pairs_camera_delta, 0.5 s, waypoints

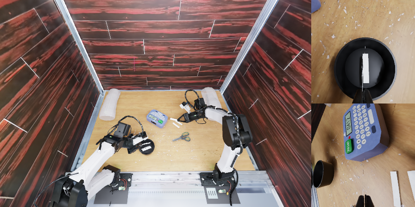R 171 119 914, -82 31 48, 51 3 86, 0. L -98 264 798, 57 36 74, 34 71 -61, 0. Camera 876, -1 -63 -77

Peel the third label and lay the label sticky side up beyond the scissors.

R: position x=+63 y=-6 z=+49 rotation rx=-20.6 ry=+17.6 rz=+21.3 grip=-1 | L: position x=+0 y=+4 z=+0 rotation rx=-0.1 ry=-2.9 rz=-2.7 grip=-1
